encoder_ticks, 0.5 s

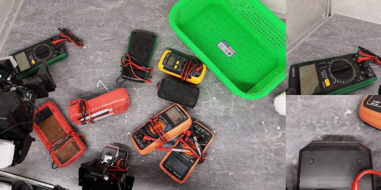R joints 85 121 80 -44 38 82, 135 87 27, 62 2 -79, 2 -100 -1, 88. L joints 6 86 9 61 -15 -9, 338 387 90, 89 37 -27, 40 -91 9, 88. Camera 153 3 750, 28 7 -96, 25 -97 0
3015,3424,2963,1547,2478,2984,88,2122,3028,2146,2747,1874,1944,88

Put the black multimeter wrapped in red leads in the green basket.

3011,3430,2957,1552,2467,2977,88,2122,3028,2146,2747,1874,1944,88
